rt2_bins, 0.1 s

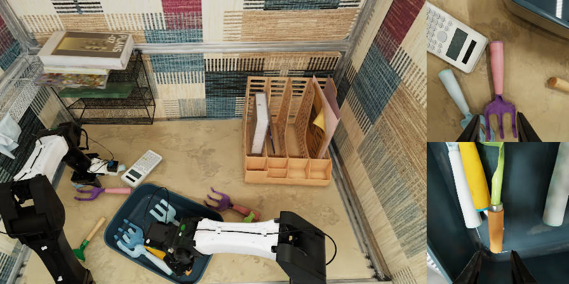R 103 37 75, 6 15 -99, 73 -68 -6, 35. L 373 344 107, 4 -20 -98, -100 8 -5, 40. Camera -115 -55 899, 63 -1 -78, -3 -100 -1

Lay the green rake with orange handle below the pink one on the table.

0 128 130 121 128 128 128 161 128 128 128 128 128 128 147
